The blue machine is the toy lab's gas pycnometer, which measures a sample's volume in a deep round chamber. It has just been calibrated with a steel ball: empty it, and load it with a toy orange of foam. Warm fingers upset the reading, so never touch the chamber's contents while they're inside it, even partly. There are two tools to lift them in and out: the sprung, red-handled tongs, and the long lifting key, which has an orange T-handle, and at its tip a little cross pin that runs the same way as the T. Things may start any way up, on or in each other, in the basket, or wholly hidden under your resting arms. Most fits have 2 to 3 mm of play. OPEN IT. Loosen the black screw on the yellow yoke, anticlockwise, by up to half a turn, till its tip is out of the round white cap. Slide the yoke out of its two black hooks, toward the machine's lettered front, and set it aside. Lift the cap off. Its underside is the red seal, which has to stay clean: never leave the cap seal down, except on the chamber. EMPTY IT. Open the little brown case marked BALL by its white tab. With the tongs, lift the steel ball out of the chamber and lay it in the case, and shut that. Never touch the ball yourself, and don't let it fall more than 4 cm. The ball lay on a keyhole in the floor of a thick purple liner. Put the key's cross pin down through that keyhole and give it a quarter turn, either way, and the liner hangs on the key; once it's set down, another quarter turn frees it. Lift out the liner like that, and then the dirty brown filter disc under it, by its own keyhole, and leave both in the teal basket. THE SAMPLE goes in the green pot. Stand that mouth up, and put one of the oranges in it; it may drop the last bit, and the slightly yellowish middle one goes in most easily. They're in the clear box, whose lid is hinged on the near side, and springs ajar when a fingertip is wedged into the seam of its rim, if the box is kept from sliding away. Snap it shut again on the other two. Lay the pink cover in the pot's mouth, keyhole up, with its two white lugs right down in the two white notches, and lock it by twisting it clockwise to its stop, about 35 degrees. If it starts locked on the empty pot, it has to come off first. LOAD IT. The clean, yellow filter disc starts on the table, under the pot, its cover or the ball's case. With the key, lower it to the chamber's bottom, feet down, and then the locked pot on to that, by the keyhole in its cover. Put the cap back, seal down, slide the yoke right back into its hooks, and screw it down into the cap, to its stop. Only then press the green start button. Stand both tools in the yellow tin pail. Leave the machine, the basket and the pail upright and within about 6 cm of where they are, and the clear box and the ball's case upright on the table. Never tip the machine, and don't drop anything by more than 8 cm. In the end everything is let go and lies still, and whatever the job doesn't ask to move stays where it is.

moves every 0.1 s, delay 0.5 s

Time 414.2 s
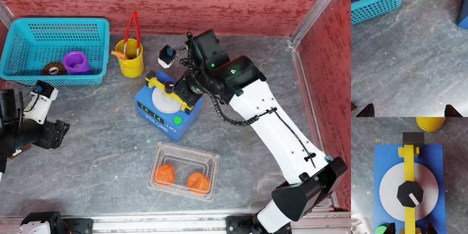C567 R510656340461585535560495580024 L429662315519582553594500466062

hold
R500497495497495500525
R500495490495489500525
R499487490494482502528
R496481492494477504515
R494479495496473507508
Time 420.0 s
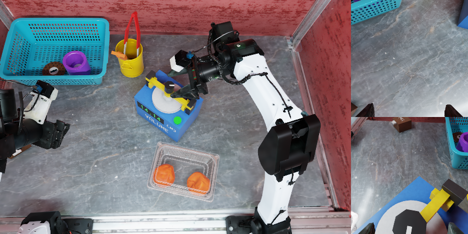C567 R504661344414548487485500599062 L429662315519582553594500466062

R498504502
R498504501
R498504501
R498504501
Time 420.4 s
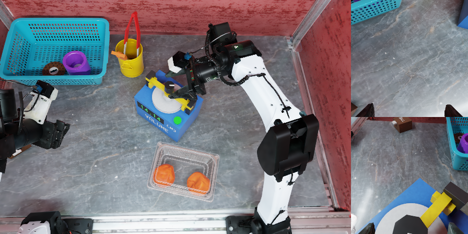C567 R503662344413548487485499599062 L429662315519582553594500466062

R499504502
R500503502500501499494
R500502502500501500494
R500502501500500500488
R500502500499500500488
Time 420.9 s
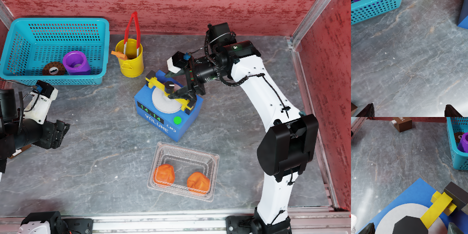C567 R502662344414549487485500599062 L429662315519582553594500466062

R500501499499500500488
R500501500499500500488
R500501500499500500488
R500501499499500500488
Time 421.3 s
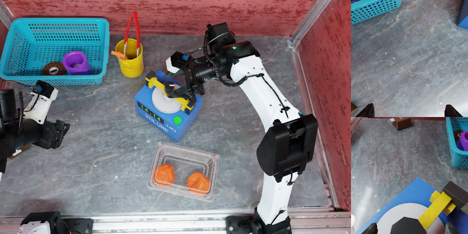C567 R502663345414550488486499599050 L429662315519582553594500466062

R500501500499500500488
R500501501501500500488
R500500502501500500488
R500500502501500500494
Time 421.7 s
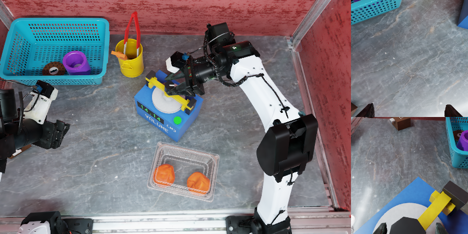C567 R502663345414550488486499599035 L429662315519582553594500466062

R500500502501500500494
R500500502501500500494
R500500502501500500504
hold
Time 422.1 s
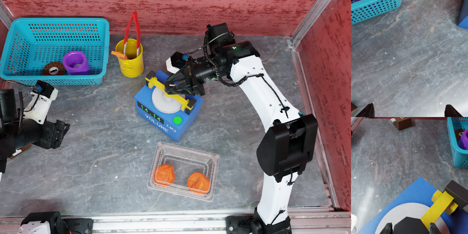C567 R502663344414550487486501599029 L429662315519582553594500466062

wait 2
R499499506502503501500
R498497511503506502500
R497496513503511502500
R497495515504515502500
R497495516505518501500
R498495516505519500500
